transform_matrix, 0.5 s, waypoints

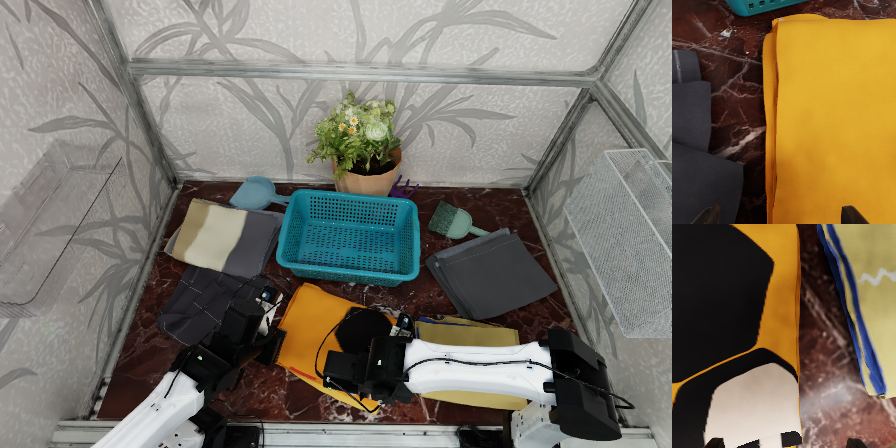R 126 -55 99, 39 -17 -90, -38 -92 1, 60. L 215 198 85, 62 -27 -74, -40 -92 0, 58. Camera -126 67 891, 62 -1 -78, 1 -100 2
right matrix: 0.838 -0.381 0.390 0.126 -0.339 -0.925 -0.174 -0.055 0.427 0.013 -0.904 0.099; gripper: 0.060
left matrix: 0.678 -0.400 0.616 0.215 -0.299 -0.917 -0.266 0.198 0.671 -0.004 -0.741 0.085; gripper: 0.058

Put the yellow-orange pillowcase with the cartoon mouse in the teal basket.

right matrix: 0.846 -0.350 0.403 0.165 -0.314 -0.937 -0.155 -0.072 0.432 0.004 -0.902 0.039; gripper: 0.059
left matrix: 0.687 -0.383 0.617 0.262 -0.288 -0.924 -0.253 0.174 0.667 -0.004 -0.745 0.036
